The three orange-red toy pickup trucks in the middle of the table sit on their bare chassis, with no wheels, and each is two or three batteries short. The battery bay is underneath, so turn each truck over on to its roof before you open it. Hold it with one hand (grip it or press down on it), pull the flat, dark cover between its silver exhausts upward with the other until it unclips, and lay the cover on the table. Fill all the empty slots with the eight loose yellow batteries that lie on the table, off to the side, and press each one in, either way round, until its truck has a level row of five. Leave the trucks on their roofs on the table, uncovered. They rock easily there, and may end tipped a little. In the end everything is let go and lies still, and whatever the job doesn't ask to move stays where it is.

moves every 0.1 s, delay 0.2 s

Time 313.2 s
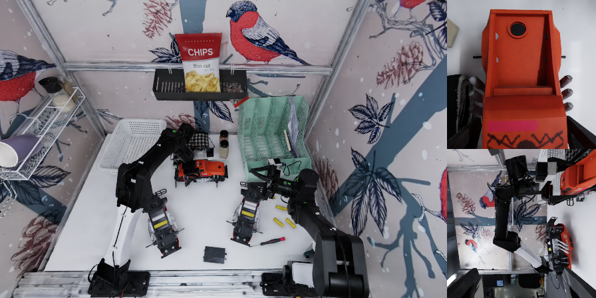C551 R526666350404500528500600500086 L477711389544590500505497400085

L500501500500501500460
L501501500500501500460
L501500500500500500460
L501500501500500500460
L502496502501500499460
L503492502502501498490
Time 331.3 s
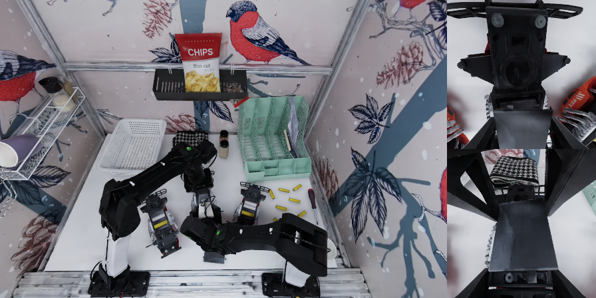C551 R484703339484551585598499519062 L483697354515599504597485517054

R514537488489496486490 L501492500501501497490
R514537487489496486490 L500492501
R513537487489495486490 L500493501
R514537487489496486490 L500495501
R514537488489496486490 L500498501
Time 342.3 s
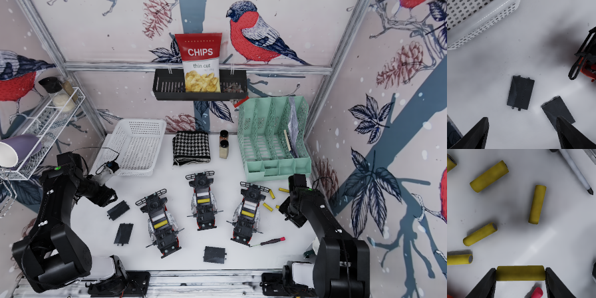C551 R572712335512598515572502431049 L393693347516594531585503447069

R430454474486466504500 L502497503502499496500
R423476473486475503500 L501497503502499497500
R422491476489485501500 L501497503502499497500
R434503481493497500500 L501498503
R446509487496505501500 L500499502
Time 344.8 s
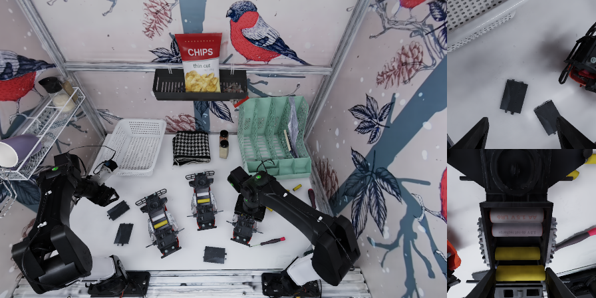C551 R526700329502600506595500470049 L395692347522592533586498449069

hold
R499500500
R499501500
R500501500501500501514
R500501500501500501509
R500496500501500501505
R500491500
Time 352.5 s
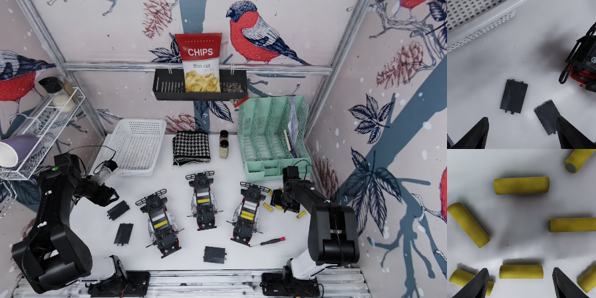C551 R569724351505598519596501471065 L395692347522592532586498449069

R499508494
R500505496
R500502499
hold
hold
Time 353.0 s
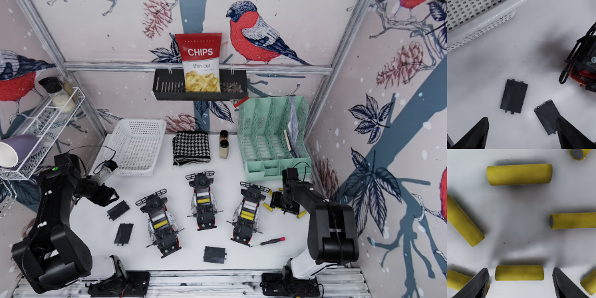C551 R569726349505598517596500471065 L395692347522592532586498449069

hold
hold
R500500500500500500476
R500500500500500500476
R500500500500500500487
R500500500500500500494
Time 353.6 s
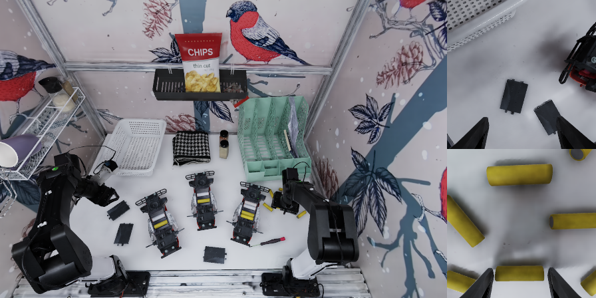C551 R569726349505598517596500471052 L395692347522592532586498449069

R500488499500500500494
R500476499499500500494
R499447500498500501504
R498418503499500501500
R488402499499500501500
R478402486496500502500
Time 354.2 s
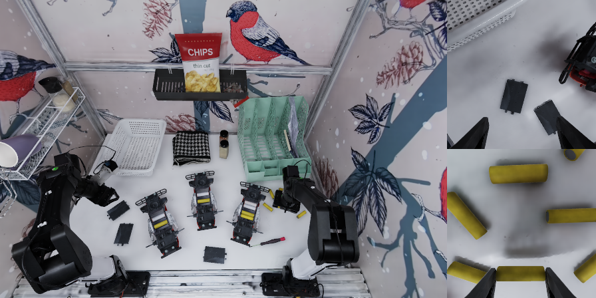C551 R569720349505599515596500471049 L395692347522592532586498449069

R453432465491500502500
R435458453488501502500
R424488448487503501500
R426502453490506501500
R441510466494509500500
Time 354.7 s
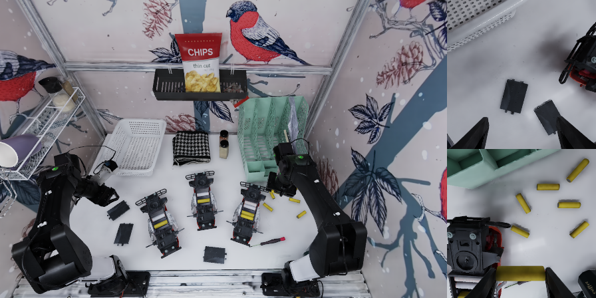C551 R551691348500599515597503476049 L395692347522592532586498449069

R453518475496510499500
R475521485497510498500
R489520494499508499500
R498510501501506500500
R500503503502503500500
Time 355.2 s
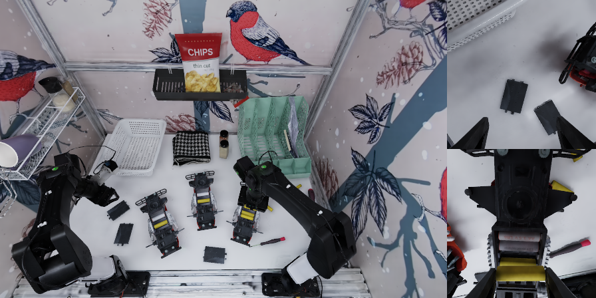C551 R528698335500600505596501473049 L395692347522592532586498449069

R500499503
R501499502
R502499501
R502499500
R502499500
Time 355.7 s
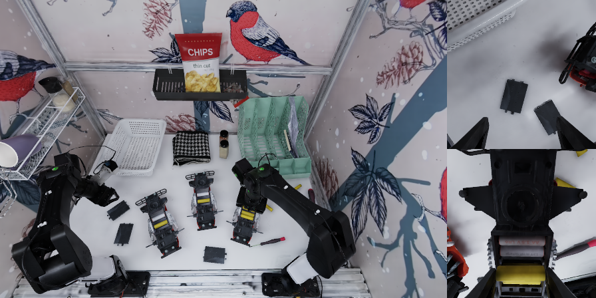C551 R528699335499600506596503471049 L395692347522592532586498449069

R502499500
R503499500
R502499500
hold
hold
hold
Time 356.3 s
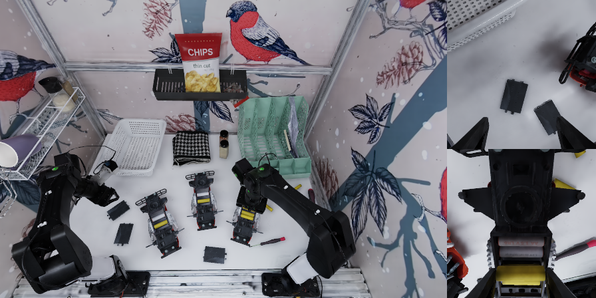C551 R528699336500600507595502470049 L395692347522592532586498449069

hold
R501502499
R501506500
R501506500500500500514
R500504501501500500509
R498498502501500501505
R498494502
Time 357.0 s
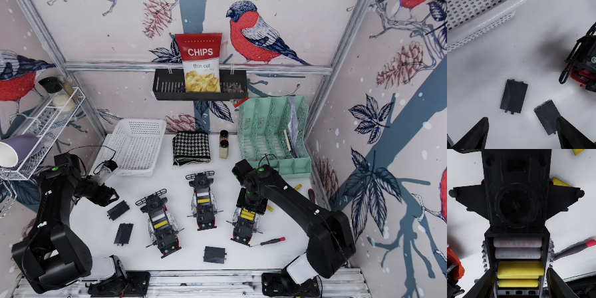C551 R529700335501600506595501470060 L395692347522592532586498449069

R498492502501500501495
R498491501501500501495
R498492502501500501466
R498494502501500501468
R498498502502500501483
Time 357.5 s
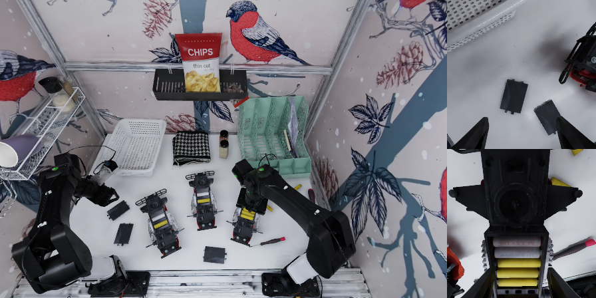C551 R529700335501600506595500470039 L395692347522592532586498449069

R498501502
R498506502
R499511501501500501500
R500512499499500500500
R500510499498500500500
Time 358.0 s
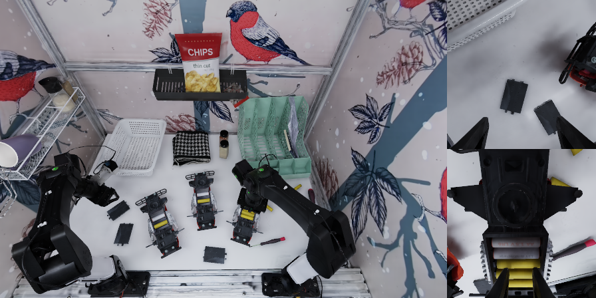C551 R529701334502600505595500470023 L395692347522592532586498449069

R499509498
R500511497497500499500
R499511497
R500511497
R500511497
R500511497
R500511497
R500510497
R500510497
R500511497
R500504499500500501500
R500497500503500502500
R500488500502500502500
R500478500
R505465506505490503500
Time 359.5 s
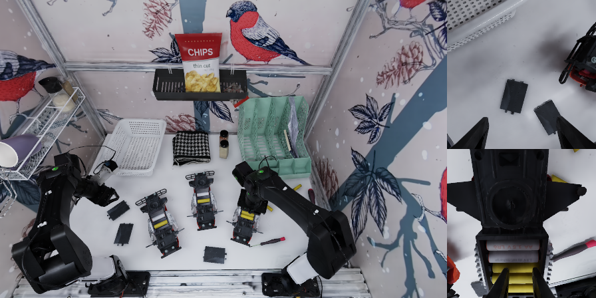C551 R529702334502600505595500470023 L395692347522592532586498449069

R510454512508480505500
R529463524512468507500
R543476534513459507500
R550492541514452507500
R546503546515445508500
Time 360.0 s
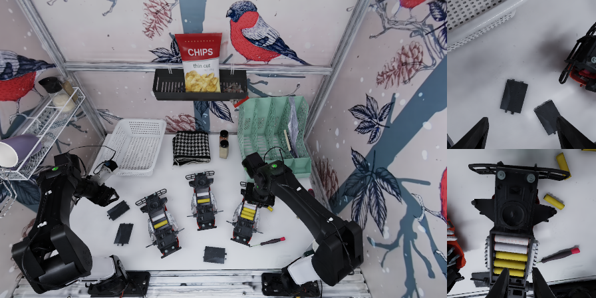C551 R539690340496599514599506486023 L395692347522592532586498449069

R540510549517441509506
R537513552519439510506
R535518554521438511507
R534516556524438512500
R530524553526439512500
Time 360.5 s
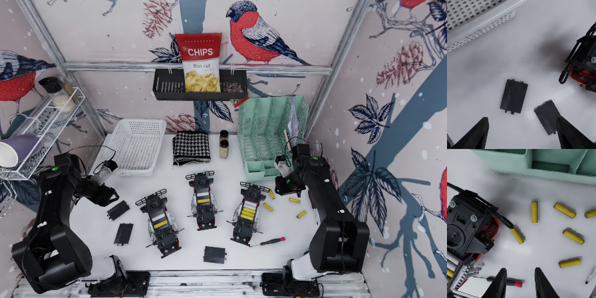C551 R564696355478596516591514538029 L395692347522592532586498449069

R525533547527440512500
R511542532525445512500
R500544521523450512500
R492532513521461510500
R491519512518471509500
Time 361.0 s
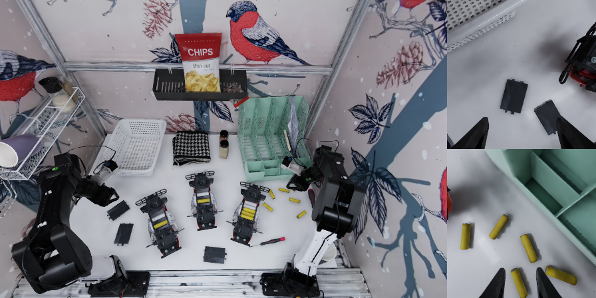C551 R577712368458590514554513583031 L395692347522592532586498449069

R493505511515482507500
R495499510511490506500
R496496509508495505500
R496496507506497505500
R496497506505498506500
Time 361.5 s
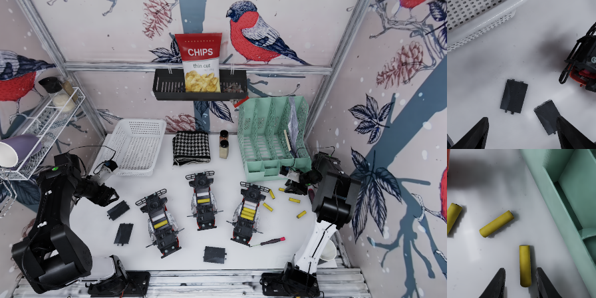C551 R576720369450586511527503596031 L395692347522592532586498449069

R495497506504498506500
R496497505503499505500
R497498504502499503500
R498499501
hold
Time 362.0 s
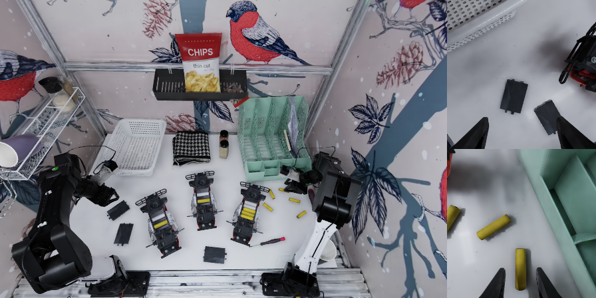C551 R576720370447584514525500597031 L395692347522592532586498449069

hold
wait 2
R501506499
R502511499
R502517498
R501522497
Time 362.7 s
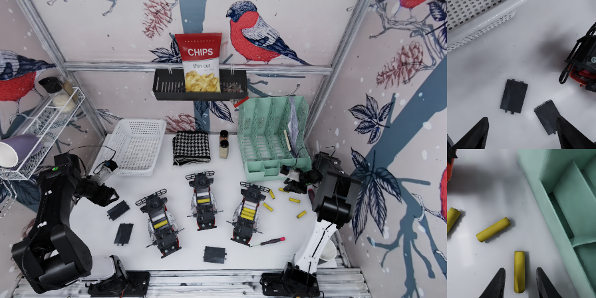C551 R575720371446583514525500597031 L395692347522592532586498449069

R500520496
R499517496
R499511497
R499507496
R499505495
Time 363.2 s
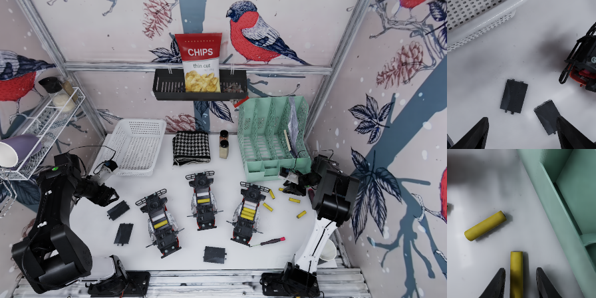C551 R576725372446583515525499597031 L395692347522592532586498449069

R498505494
R498505494
R499504495
R500502498
hold
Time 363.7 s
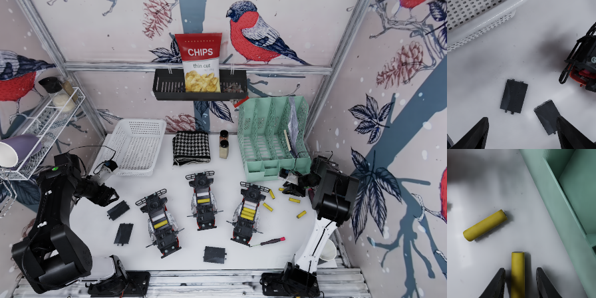C551 R576726371446583514525500597031 L395692347522592532586498449069

hold
R500501499499500500478
R500501499499500500478
R500500499499500500488
R500500499499500500495
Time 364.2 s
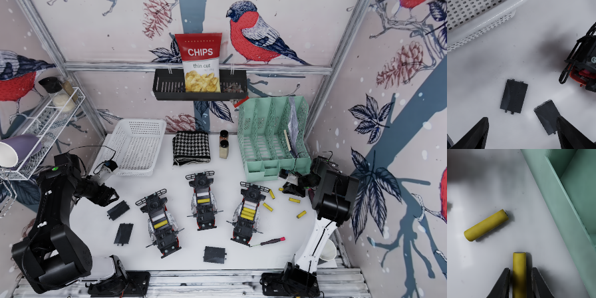C551 R576727371446583514525500597014 L395692347522592532586498449069

R500488499499500500495
R499477499499500500495
R488451496500500500504
R478426494
R461410489502499499500
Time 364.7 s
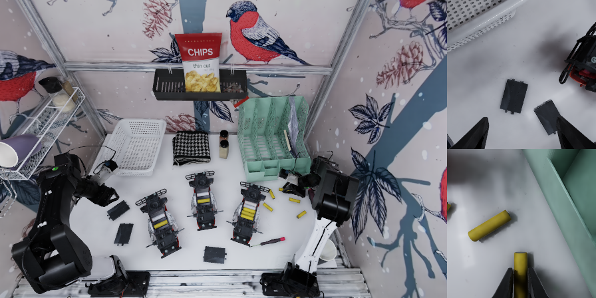C551 R575725370445583512525502597014 L395692347522592532586498449069

R447404486502498499500
R430421478500494500500
R422440471497492501500
R418459467496490501500
R416470466497490501500
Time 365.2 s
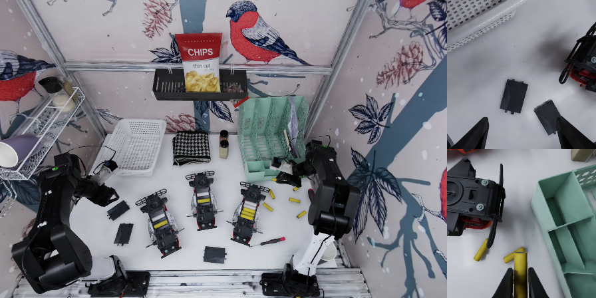C551 R558698366446583512518497598014 L395692347522592532586498449069

R416478466498491500500
R416482468499492500500
R417485474501492500500
R417486477503492501500
R418488479503493501500
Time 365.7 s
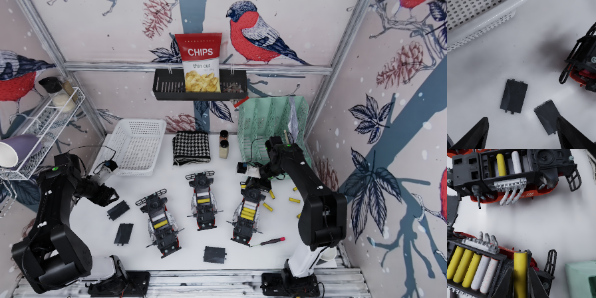C551 R519691351445583494494503600014 L395692347522592532586498449069

R418489482504493502500
R429496490504496502500
R439504495504498503500
R463509502504502502500
R478508508505504503500
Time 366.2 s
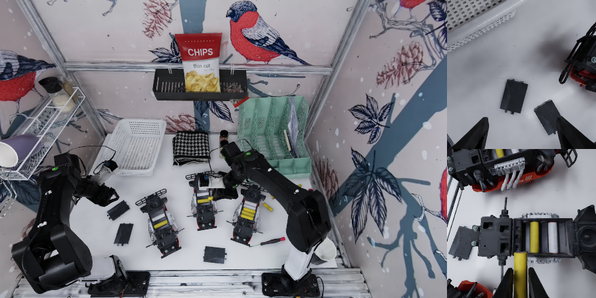C551 R490692339448584484478505597014 L395692347522592532586498449069

R489502510505504503500
R492499508504503503500
R492494507504502503500
R493494505503502503500
R494494504502502503500
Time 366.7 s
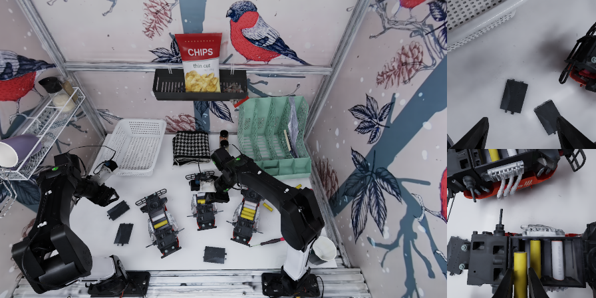C551 R486696340448584486480503598014 L395692347522592532586498449070

R494495504502501503500
R495495503502501502500
R496496501
R497496500
R498497499
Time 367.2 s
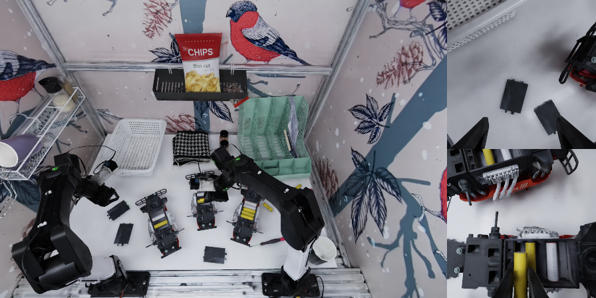C551 R485696341446584488481502598014 L395692347522592532586498449070

R499497499
R500497500
R500497500
R501497500
R500497500
R500497500
R500497500
R500497500
R500497500
R500497500
R500497500
R500497500
R500497500
R500498501
hold
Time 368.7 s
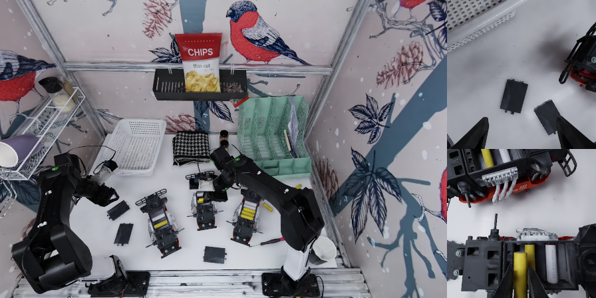C551 R485695341446583488481501598014 L395692347522592532586498449070

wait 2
R498503499
R496506498501500501500
R495510497
R496515497
R498516498
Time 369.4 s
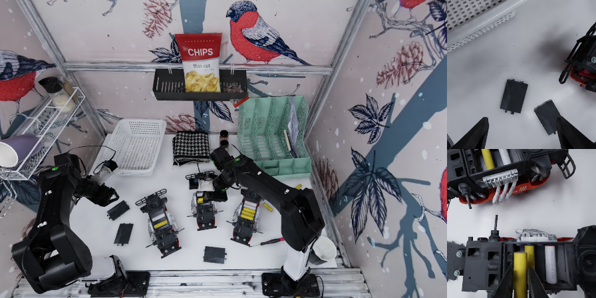C551 R484695341445583489481500598014 L395692347522592532586498449070

R500515499
R500512500
R501511499
R501510498
R502511498
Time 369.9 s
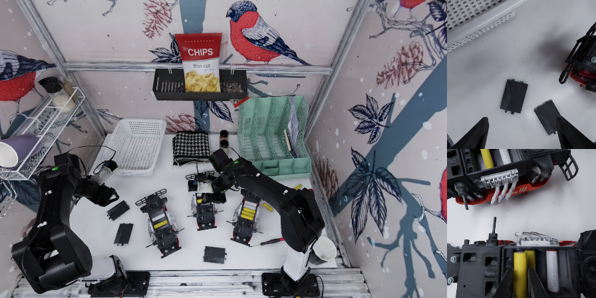C551 R483697341445583490480498598014 L395692347522592532586498449070

R502511498
R502510497
R501508498
R500505499
R500503500
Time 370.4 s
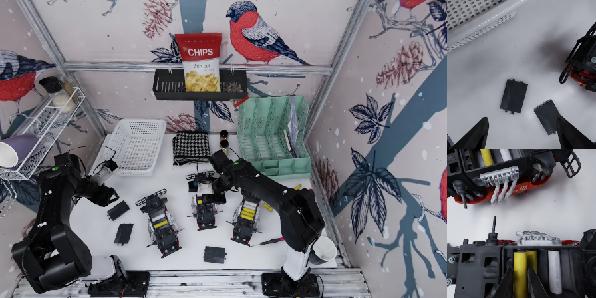C551 R483698340445583490481499598014 L395692347522592532586498449070

R500503500
R500502499
R500502500
R500502499
R500502500
R500502500
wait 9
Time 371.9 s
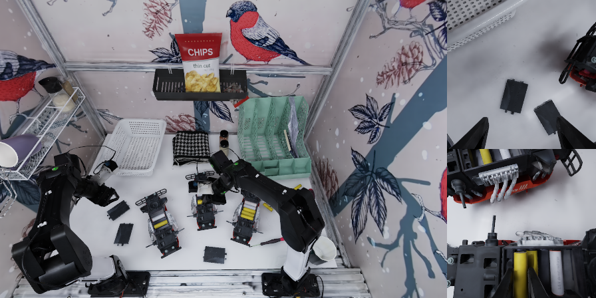C551 R483699340445583490481500598014 L395692347522592532586498449070

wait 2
R500501500
R499502500
R500502500500499501514
R499502500500499501508
R500498500
R500495500
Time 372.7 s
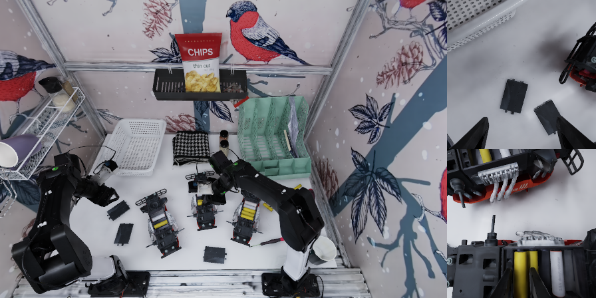C551 R483699340445583489481500598020 L395692347522592532586498449070

R499494500501500495495
R498492501502500489495
R497493502502500490487
R501497501501500492489
R507503499499501494500
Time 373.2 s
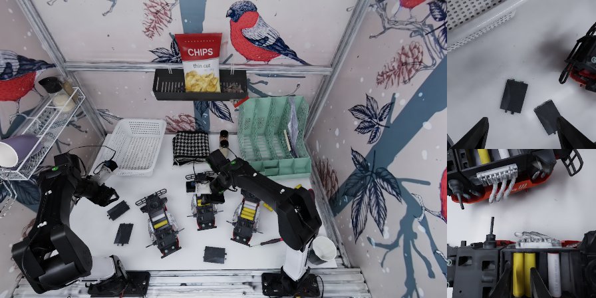C551 R482698341448585491480499598015 L395692347522592532586498449070

R507504500499502496500
R504503501
R502503501
R503509500
R505516499499501497500
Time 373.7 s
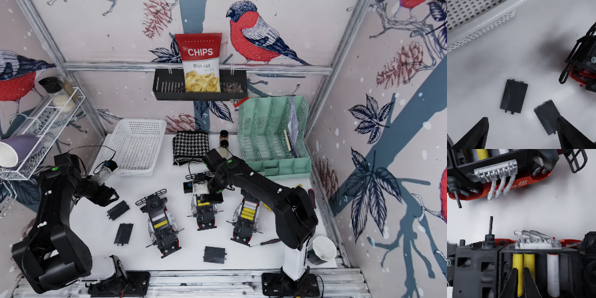C551 R482699341453588491480499598004 L395692347522592532586498449070

R509521499498502495500
R510521501498502493500
R511520501498502493500
R513524500497502491500
R513523500498502491500
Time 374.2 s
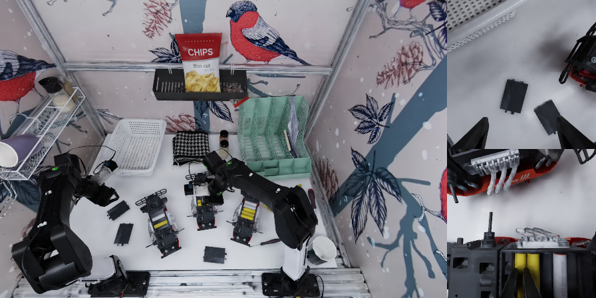C551 R483702340454588490480501598004 L395692347522592532586498449070

R513523500497502492500
R512522500498502492500
R512523500498502492500
R512523500497502492500
R512523500497502492500
R512523500497502492500
R512523500498502492500
R506507500499501497500
R500492500500500502500
R501483500
R501474501
R515463501502507504500
R528457500503512507500
R555463496503519509505
R573468498503524512505
R581478499503526514509
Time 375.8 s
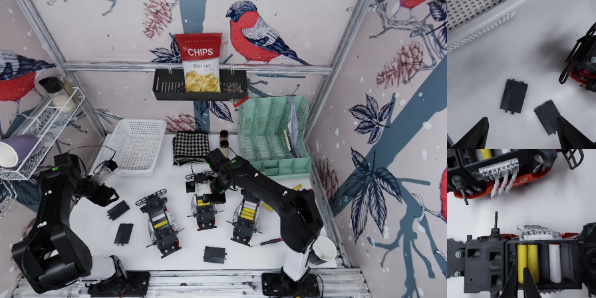C551 R487695340452588494485499599004 L395692347522592532586498449070

R578483501505525515507
R574486500506523516510
R573487499506522516507
R572489499507521516510
R572493498507519515507
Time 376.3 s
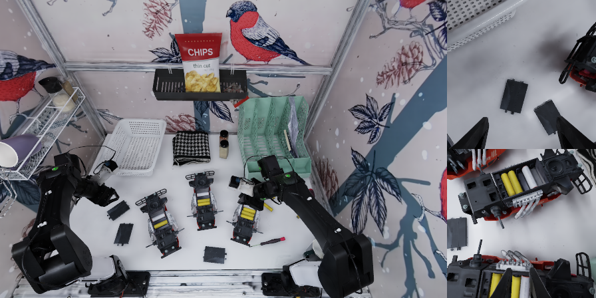C551 R525690339443580519528497596019 L395692347522592532586498449070

R569506498507517515508
R566517498507516515505
R544537505508515515500
R526552514509515514500
R501556522510509509500
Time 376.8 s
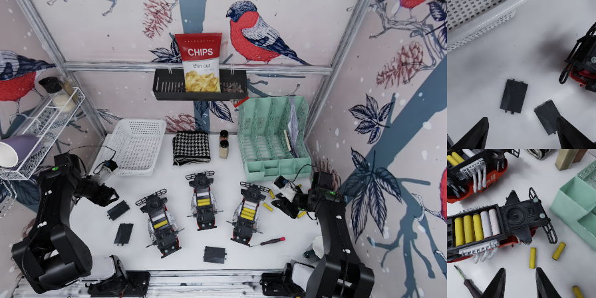C551 R557696340443569544562502579030 L395692347522592532586498449070

R493550530511506505500
R494530533513504501500
R496516531513502500500
R502501525512503499500
R503495518509502499500
